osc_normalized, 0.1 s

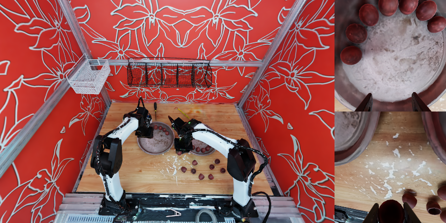R 266 -15 94, -10 19 -98, -2 -98 -19, 29. L 379 184 81, 15 -23 -96, -23 -95 20, 51. Camera -92 60 861, 66 0 -75, 1 -100 1

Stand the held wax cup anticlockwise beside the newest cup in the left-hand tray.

[0.016, -0.002, 0.034, 0.033, 0.026, -0.052, 0.52, -0.057, -0.057, 0.021, -0.051, -0.014, 0.020, -0.08]
